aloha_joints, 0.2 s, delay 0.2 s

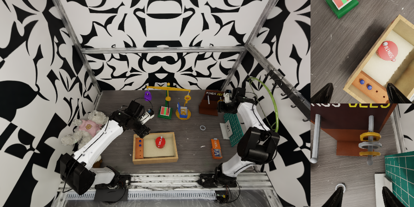R joints -15 95 81 -46 -5 -7, 403 -404 176, 48 -5 -87, -13 -99 -1, 56. L joints -30 76 70 -58 7 18, 251 127 202, 28 -34 -90, -77 -64 0, 78. Camera -123 63 903, 62 -1 -78, -1 -100 0
[-0.522, 1.324, 1.227, -1.012, 0.128, 0.322, 0.88, -0.269, 1.660, 1.407, -0.810, -0.090, -0.119, 0.63]

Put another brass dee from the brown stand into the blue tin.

[-0.522, 1.324, 1.227, -1.012, 0.128, 0.322, 0.88, -0.274, 1.725, 1.482, -0.884, -0.047, -0.092, 0.64]
